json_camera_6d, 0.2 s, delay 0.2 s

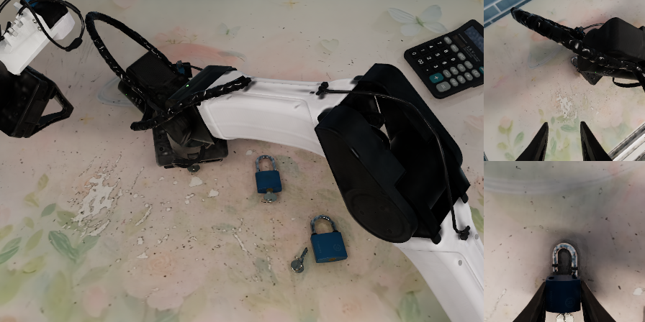R -82 -18 848, -10 15 98, 98 -13 12, 37. L -226 -69 633, 34 8 94, 81 49 -33, 37. Camera 716, -1 -56 -83
{"right": {"position": [-0.082, -0.018, 0.848], "rotation": [-0.146, -0.980, 0.138, 0.984, -0.131, 0.117], "gripper": 0.037}, "left": {"position": [-0.226, -0.069, 0.633], "rotation": [0.486, -0.868, -0.103, 0.805, 0.490, -0.333], "gripper": 0.037}}

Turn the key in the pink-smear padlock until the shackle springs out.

{"right": {"position": [-0.069, -0.008, 0.850], "rotation": [-0.164, -0.971, 0.175, 0.985, -0.153, 0.076], "gripper": 0.000}, "left": {"position": [-0.226, -0.070, 0.632], "rotation": [0.486, -0.868, -0.105, 0.805, 0.491, -0.333], "gripper": 0.038}}
